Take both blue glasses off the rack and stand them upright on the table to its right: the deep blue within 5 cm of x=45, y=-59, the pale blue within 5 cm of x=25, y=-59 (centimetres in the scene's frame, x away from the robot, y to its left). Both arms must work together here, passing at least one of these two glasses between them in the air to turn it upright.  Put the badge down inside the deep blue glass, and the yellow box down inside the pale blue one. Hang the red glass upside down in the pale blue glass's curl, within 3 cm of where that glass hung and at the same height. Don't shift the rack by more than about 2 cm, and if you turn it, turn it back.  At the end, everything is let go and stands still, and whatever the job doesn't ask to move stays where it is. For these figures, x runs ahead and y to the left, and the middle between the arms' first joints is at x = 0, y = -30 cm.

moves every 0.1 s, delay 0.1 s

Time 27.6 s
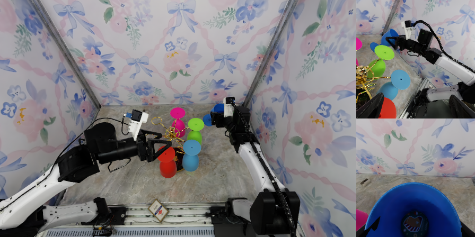C551 R551654382479541589598512517080 L489614317589525537545446429091

R519568518469509486490 L525524506520508540500
R512556508476506489490 L518528505519507537500
R507545503483503492490 L514532506517506535500
R504534498491501495490 L510540508512504531500
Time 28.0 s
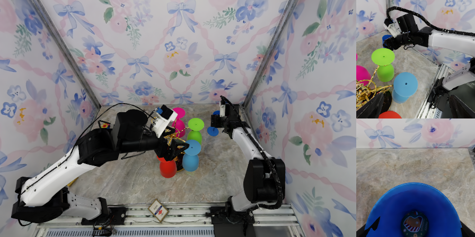C551 R556676388493568573600505505080 L501616319581546535550476417091

R502527499497500496490 L509542509508502528500
R501524499498500497490 L507542510504500522500
R500521501499500497490 L506538509502499518500
R500514503 L504531508501499513500
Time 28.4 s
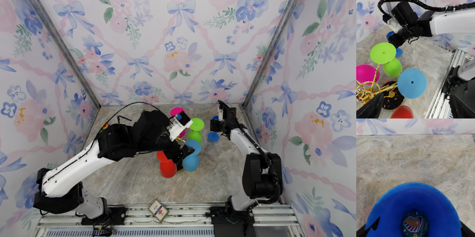C551 R557685387495572569600504504080 L506625321571561536550493414091

R500510503501499497490 L504525507500499510500
R500507503 L502517505501499507500
R499505503 L501512504501499506500
R499504502 L500510504501499505500
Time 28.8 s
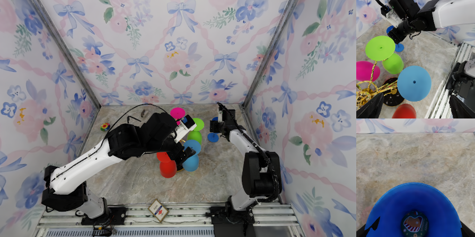C551 R557687387495572570600503504080 L507630322567566535550495414091

R499504501 L500509504501499505500
R500504500 L500510503501499505500
R499504500 L500510503501499505500
R500504500 L499509503501499504500
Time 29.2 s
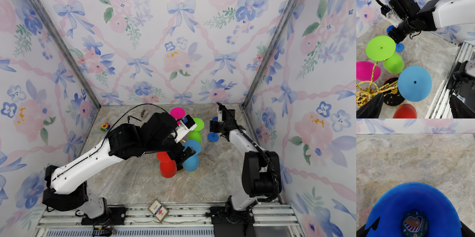C551 R557688388496571570600502504080 L507631322566567536550496414091

R500503500 L499506502
R500502500 L499502500
R500502499
hold
